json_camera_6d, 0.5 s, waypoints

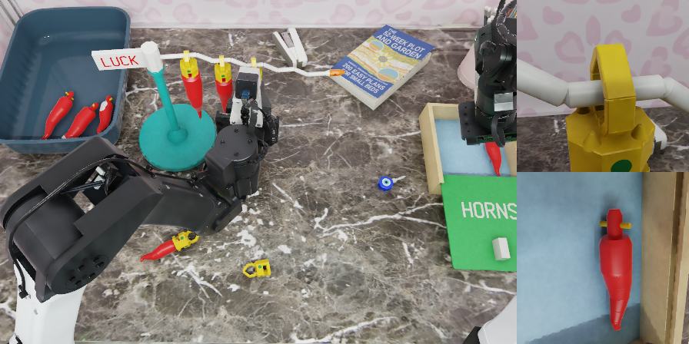R 421 -61 740, 40 35 85, 91 -8 -40, 35. L -8 -146 713, 11 -89 45, 99 10 -6, 26. Camera 716, 0 -46 -89
{"right": {"position": [0.421, -0.061, 0.740], "rotation": [0.066, -0.935, 0.350, 0.913, -0.085, -0.399], "gripper": 0.035}, "left": {"position": [-0.008, -0.146, 0.713], "rotation": [-0.004, -0.453, -0.892, 0.993, 0.101, -0.055], "gripper": 0.026}}

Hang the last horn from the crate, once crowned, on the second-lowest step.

{"right": {"position": [0.421, -0.061, 0.740], "rotation": [0.066, -0.935, 0.350, 0.912, -0.085, -0.401], "gripper": 0.036}, "left": {"position": [-0.006, -0.147, 0.714], "rotation": [0.003, -0.456, -0.890, 0.993, 0.108, -0.052], "gripper": 0.000}}
